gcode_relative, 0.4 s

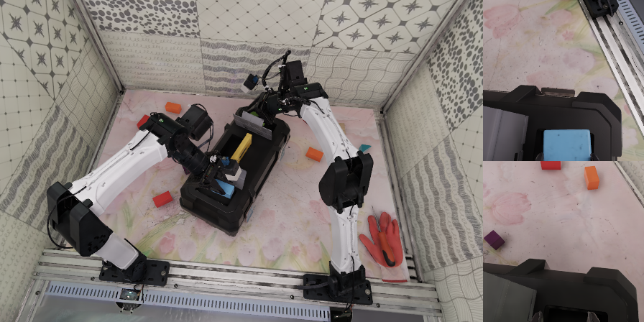R 477 -2 233, 20 75 -63, 96 -29 -4, 29. L 198 54 246, -23 -64 -73, -95 32 2, 28. Camera -121 -6 934, 51 2 -86, 8 -100 2

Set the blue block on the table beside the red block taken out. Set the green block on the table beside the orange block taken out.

T1 G91 G1 X1.0 Y0.0 Z0.5 A0.1 B-0.1 C-0.2 S17.0
T2 G91 G1 X1.1 Y-0.6 Z0.7 A0.0 B0.0 C0.0 S15.8
